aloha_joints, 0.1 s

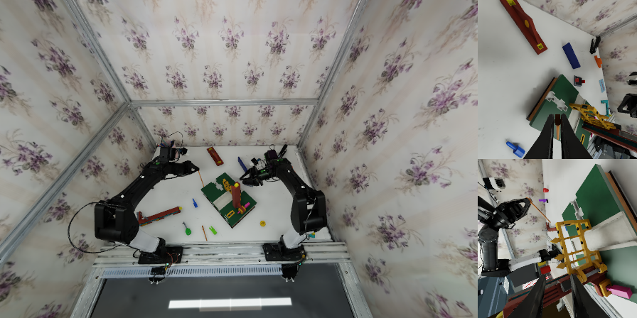R joints 9 95 74 -55 -62 18, 301 -104 205, -2 90 -44, -1 -44 -90, 30. L joints -8 90 72 -33 34 -19, 385 156 194, 43 -62 -65, -18 -77 61, 8. Camera -128 -71 883, 65 -1 -76, -2 -100 0
[-0.138, 1.568, 1.248, -0.580, 0.595, -0.333, 0.09, 0.158, 1.662, 1.298, -0.961, -1.081, 0.314, 0.36]

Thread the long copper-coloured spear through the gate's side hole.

[-0.183, 1.546, 1.272, -0.460, 0.686, -0.175, 0.00, 0.158, 1.662, 1.298, -0.961, -1.081, 0.314, 0.36]
